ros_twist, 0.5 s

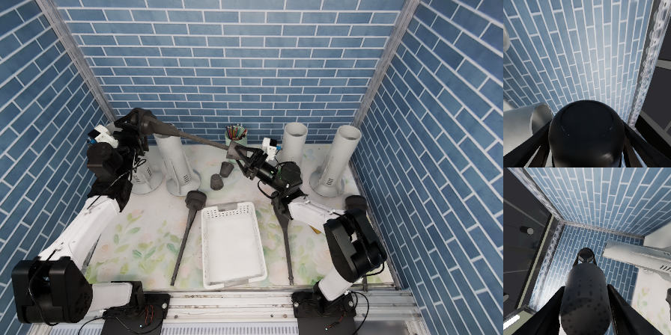R 380 -25 339, 51 82 28, 30 14 -95, 56. L 443 287 411, 98 -10 19, -20 -17 97, 86. Camera -128 -57 881, 64 -2 -77, -1 -100 1

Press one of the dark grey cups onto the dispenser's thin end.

right_twist: {linear: {x: 0.004, y: 0.015, z: 0.001}, angular: {x: 0.00, y: 0.00, z: -0.01}}
right_gripper: {position: 0.015}
left_twist: {linear: {x: 0.000, y: 0.001, z: 0.000}, angular: {x: 0.00, y: 0.00, z: 0.01}}
left_gripper: {position: 0.046}
